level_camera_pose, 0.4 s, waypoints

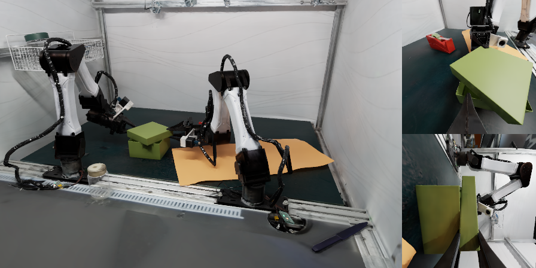R -121 412 994, -100 0 -9, 0 -100 -1, 26. L -266 420 1045, 94 34 -2, -2 0 -100, 0. Camera 495, 0 39 92, 100 0 0
R470603498400500491500400499026 L433605511594534498498500400000

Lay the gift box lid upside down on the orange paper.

R470601499400501492499400500000 L436604509593535497497501400000
